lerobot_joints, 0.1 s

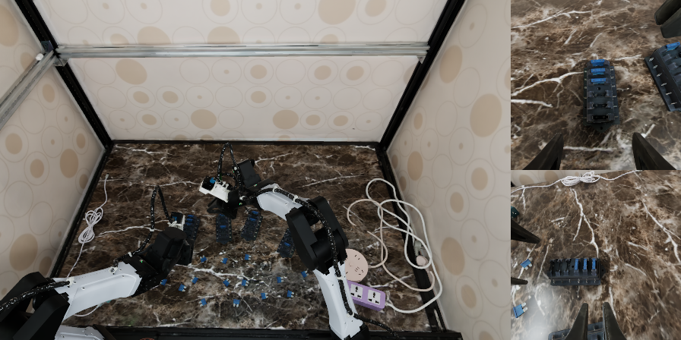R joints 31 127 91 -15 -43 -34, 407 65 89, 5 82 -57, 99 -13 -10, 15. L joints -37 83 30 4 -22 -17, 306 156 63, 72 -6 -69, -16 -98 -8, 64. Camera -100 -74 929, 62 -1 -79, -2 -100 -1
{"right_j1.pos": 30.6, "right_j2.pos": 127.4, "right_j3.pos": 91.3, "right_j4.pos": -15.2, "right_j5.pos": -42.7, "right_j6.pos": -33.9, "right_grip.pos": 16, "left_j1.pos": -36.8, "left_j2.pos": 83.0, "left_j3.pos": 29.9, "left_j4.pos": 4.2, "left_j5.pos": -22.4, "left_j6.pos": -16.9, "left_grip.pos": 68}

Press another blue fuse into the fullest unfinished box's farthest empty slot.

{"right_j1.pos": 31.1, "right_j2.pos": 126.3, "right_j3.pos": 92.5, "right_j4.pos": -18.9, "right_j5.pos": -46.9, "right_j6.pos": -29.1, "right_grip.pos": 17, "left_j1.pos": -35.5, "left_j2.pos": 79.2, "left_j3.pos": 33.5, "left_j4.pos": -15.6, "left_j5.pos": -17.8, "left_j6.pos": 9.2, "left_grip.pos": 69}
